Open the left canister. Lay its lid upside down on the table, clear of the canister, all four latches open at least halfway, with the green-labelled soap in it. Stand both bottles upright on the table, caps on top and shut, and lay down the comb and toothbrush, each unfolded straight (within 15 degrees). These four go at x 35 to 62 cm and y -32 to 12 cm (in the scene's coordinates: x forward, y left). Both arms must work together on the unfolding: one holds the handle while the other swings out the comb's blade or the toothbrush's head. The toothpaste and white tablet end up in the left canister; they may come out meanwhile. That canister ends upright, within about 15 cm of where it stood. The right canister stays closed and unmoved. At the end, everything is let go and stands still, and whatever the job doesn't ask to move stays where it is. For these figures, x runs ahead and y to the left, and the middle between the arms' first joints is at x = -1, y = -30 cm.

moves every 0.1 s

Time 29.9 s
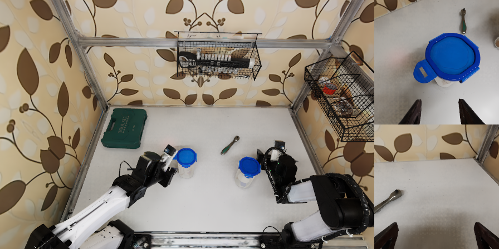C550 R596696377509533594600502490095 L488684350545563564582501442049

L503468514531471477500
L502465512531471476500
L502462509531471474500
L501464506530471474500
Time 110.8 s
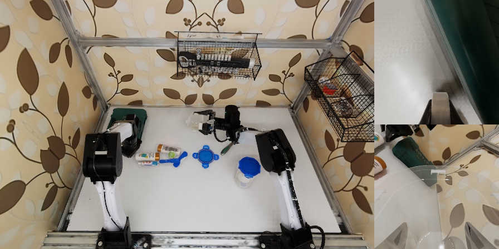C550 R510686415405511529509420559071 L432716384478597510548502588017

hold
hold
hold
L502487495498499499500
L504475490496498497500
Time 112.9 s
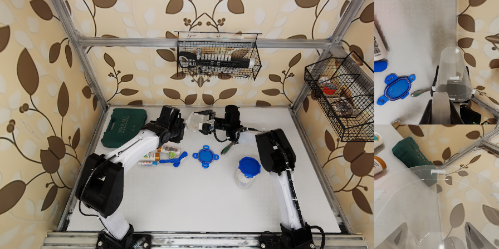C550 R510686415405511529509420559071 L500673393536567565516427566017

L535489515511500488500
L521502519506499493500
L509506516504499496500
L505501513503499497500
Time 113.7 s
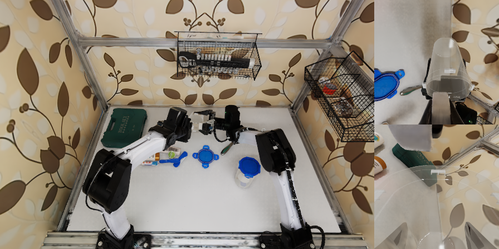C550 R510686415405511529509420559071 L507674396539562568511424564017

L504492508504500497500
L503494506503500498500
L501497504
hold
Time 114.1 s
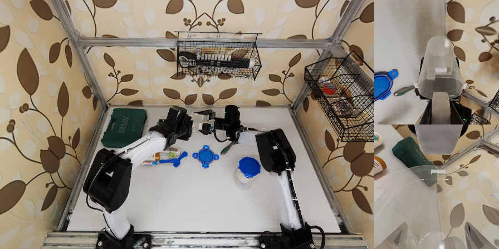C550 R510686415405511529509420559071 L508672397541559570509421561017

hold
hold
hold
L505504503500498501500
L508507506500497502500
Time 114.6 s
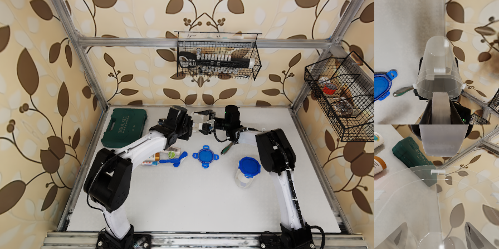C550 R510686415405511529509420559071 L508672398540559570509421561017

L509509509500495503500
L509509507500495503500
L506505505501495503500
L503504505501496502500
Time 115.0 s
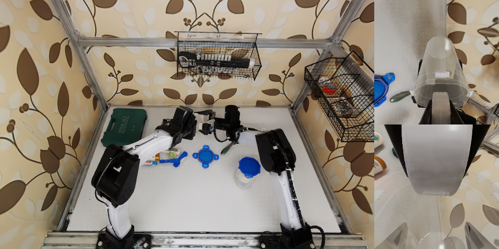C550 R510686415405511529509420559071 L511675401536560571509421561017

L501504506501497501500
L502505507
L502506507
L502504505
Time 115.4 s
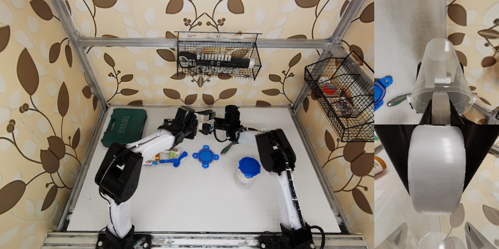C550 R510686415405511529509420559071 L512677403535560572509421561017

L500502503
hold
hold
hold
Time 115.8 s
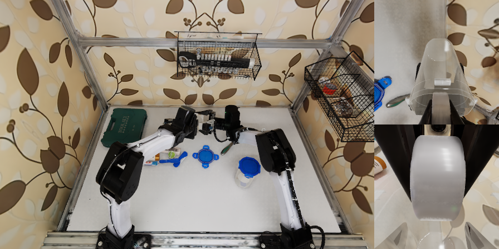C550 R510686415405511529509420559071 L512677403535559572509421561017

hold
L499500500500499501514
L499500500500499501508
hold
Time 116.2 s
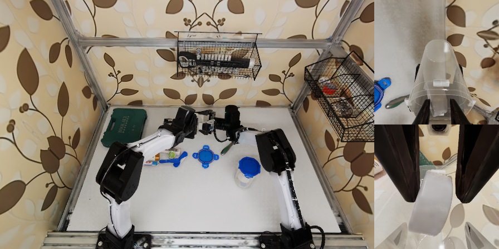C550 R510686415405511529509420559071 L512677403534559573508421561028

hold
L501502498
L501502498
L501502498
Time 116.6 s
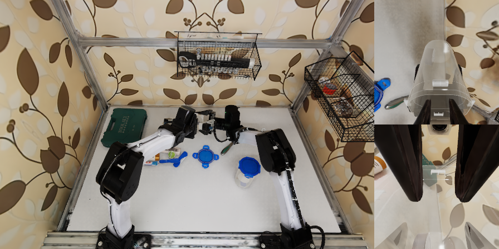C550 R510686415405511529509420559071 L512677404534559573508421560025

L501502498
L500502499
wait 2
L498504498498500501500
L497507496496500502500
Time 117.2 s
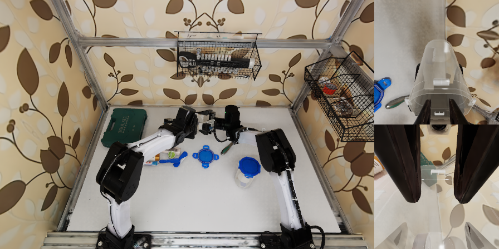C550 R510686415405511529509420559071 L512677403534559573508421561025

L495498490497500502500
L493487486
L494473477502508503500
L496459469506516506500
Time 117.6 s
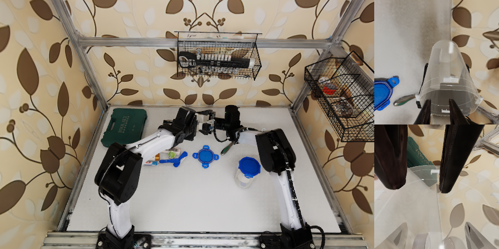C550 R510686415405511529509420559071 L511678401532563570511424564025

L486470467509526514500
L476491469509534522500
L467520473508540529500
L460534477507542532500
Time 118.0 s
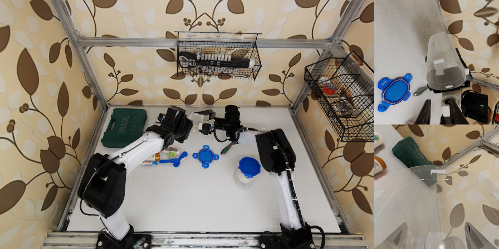C550 R510686415405511529509420559071 L504673392541564565543424549025

L461533478509545531500
L467525475511549529500
L468519474513551526500
L466518474513552524500
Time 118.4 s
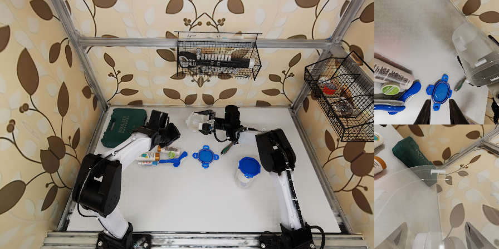C550 R510686415405511529509420559071 L490684388544574551577440520025

L466518473514552522500
L468517473515553521500
L470519472515555518500
L469520471515555516500
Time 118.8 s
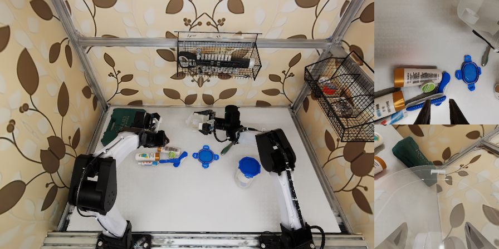C550 R510686415405511529509420559071 L477689384548578539587458475025

L468523471514555514500
L468525472514555513500
L471521473515556510500
L472516476517557507500
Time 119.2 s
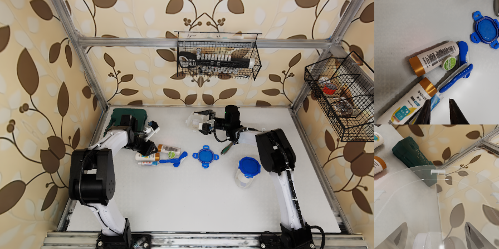C550 R510686415405511529509420559071 L466697378550583525574474438025

L472513477518557504500
L471514476517556501500
L470515478515551499500
L471515481513545497500
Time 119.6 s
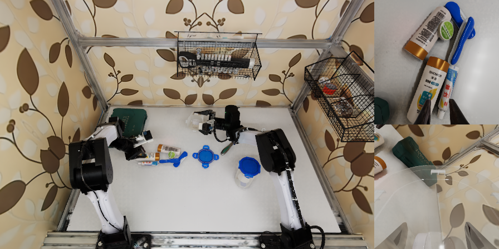C550 R510686415405511529509420559071 L451704376553584511531492405025

L479510484509535496500
L486506487507526494500
L496500488503516494500
L502497488501509494500
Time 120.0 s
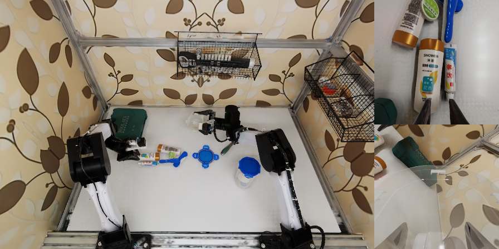C550 R510686415405511529509420559071 L445708375554584504508500400025

L505495488499505494500
L505495489498503494500
L505495490497501494500
L505495490497500494500
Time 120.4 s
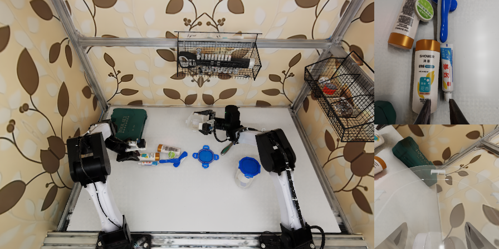C550 R510686415405511529509420559071 L445708374554584503504501400025

L505495492497500494500
L504496495498499495500
L504497497499500496500
L502498499
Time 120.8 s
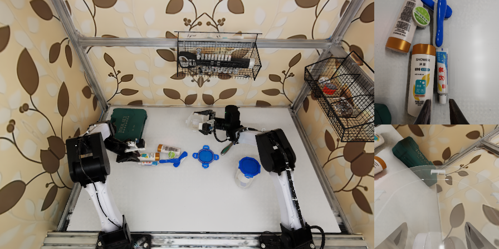C550 R510686415405511529509420559071 L446707372558581501504499400025

hold
hold
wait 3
L497505499
L494509497502500501500
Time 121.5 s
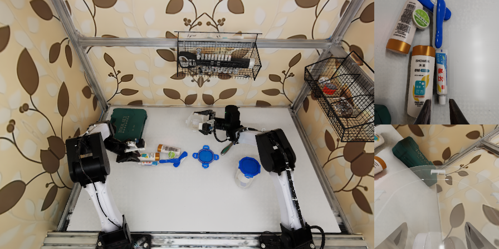C550 R510686415405511529509420559071 L446707372559581502504499400025

L494516496
L496520496501500501500
L498520498
L499519499
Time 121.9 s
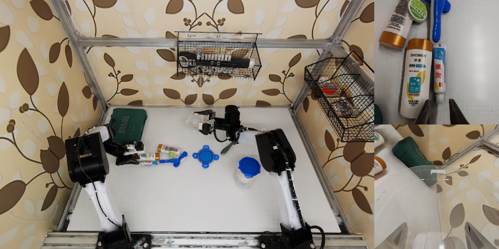C550 R510686415405511529509420559071 L445710371559581502505499400025

L499517499
L499515499500500501500
L499515500
L499513499
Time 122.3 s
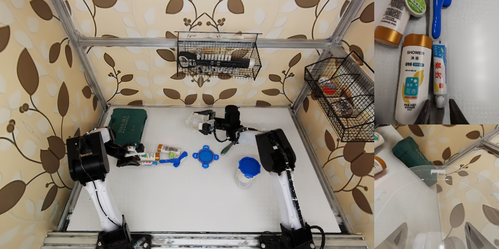C550 R510686415405511529509420559071 L445714371559581502504499400025

L499512498
L499512497
L499510498
L499508498
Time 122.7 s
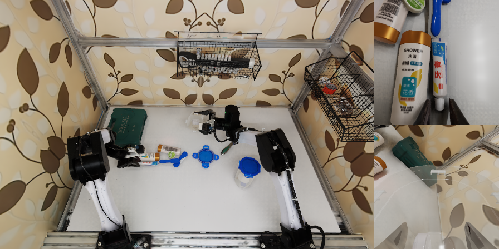C550 R510686415405511529509420559071 L445716371559581502504499400025

L499507498
L499506498
L499506498
L499506498
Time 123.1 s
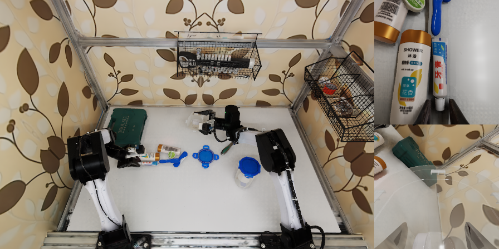C550 R510686415405511529509420559071 L445716371559581502505499400025

L499505498
L499503499
L499502499
hold
